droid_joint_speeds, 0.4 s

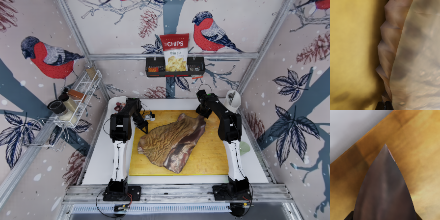R joints 12 139 126 -65 13 50, 512 -233 54, 22 -18 -96, -64 -77 0, 50. L joints -4 139 118 -92 26 49, 369 200 48, -41 -40 -82, -62 -54 57, 0. Camera -126 62 876, 65 0 -76, -1 -100 -1

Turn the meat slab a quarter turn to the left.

[0.04, -0.01, -0.01, 0.15, 0.04, -0.09, 0.62, 0.16, -0.42, -0.34, 0.24, -0.15, -0.28, 0.87]
